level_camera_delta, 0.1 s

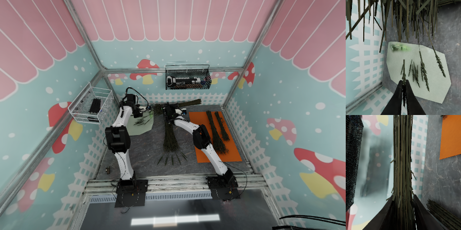R 52 704 703, 45 19 87, 12 96 -27, 37. L -260 722 632, 15 85 51, 24 46 -85, 6. Camera 884, 1 76 65, 100 -2 0

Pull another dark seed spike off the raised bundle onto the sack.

R511497506502503501463 L466511485502488495494
